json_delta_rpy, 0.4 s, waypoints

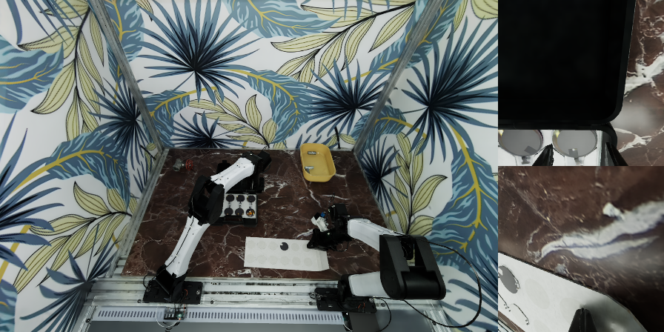R 185 -210 14, 2 51 -86, -2 -86 -51, 0. L 415 35 46, 10 0 -100, 0 -100 0, 39. Camera -145 32 870, 66 2 -75, 4 -100 1

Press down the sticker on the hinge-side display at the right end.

{"right": {"position": {"x": -7.8, "y": -5.5, "z": -8.6}, "rotation": {"roll": -2.2, "pitch": 1.8, "yaw": -0.1}}, "left": {"position": {"x": -8.3, "y": 23.5, "z": -12.1}, "rotation": {"roll": 6.2, "pitch": 3.4, "yaw": 0.7}, "grip": 0.41}}
